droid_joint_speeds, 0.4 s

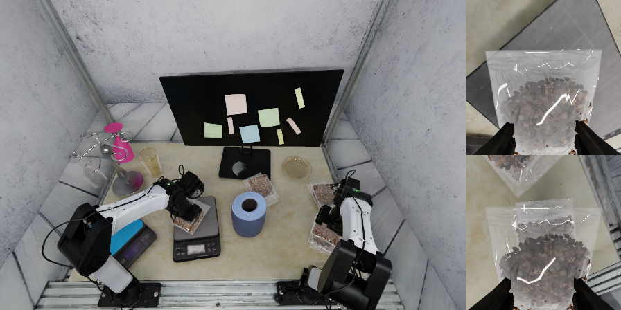R joints -27 74 53 -64 1 6, 195 -409 102, 8 -6 -99, -55 -83 1, 59. L joints -35 93 63 -51 -1 -8, 262 124 72, 15 -7 -99, -46 -89 0, 56. Camera -132 -55 882, 66 0 -75, -1 -100 -1

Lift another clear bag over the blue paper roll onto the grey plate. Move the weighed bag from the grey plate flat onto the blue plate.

[1.19, 0.07, 0.65, -0.52, 0.08, 0.69, 0.78, 0.50, -0.37, -0.25, -0.20, -0.10, -0.74, 0.81]
